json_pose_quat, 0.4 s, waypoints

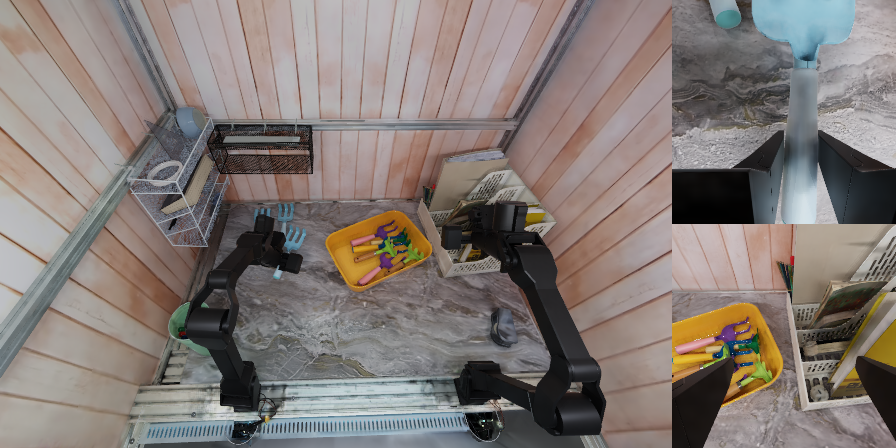R 349 -306 293, 79 1 -62, 1 -100 0, 86. L 389 244 66, 31 -19 -93, -31 -95 8, 18. Camera -111 67 892, 63 -2 -77, -2 -100 0
{"right": {"position": [0.349, -0.306, 0.293], "rotation": [0.003, -0.899, -0.006, -0.438], "gripper": 0.086}, "left": {"position": [0.389, 0.244, 0.066], "rotation": [0.069, 0.972, -0.149, 0.169], "gripper": 0.018}}

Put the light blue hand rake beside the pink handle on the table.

{"left": {"position": [0.339, 0.309, 0.026], "rotation": [0.049, 0.986, -0.023, 0.159], "gripper": 0.000}}
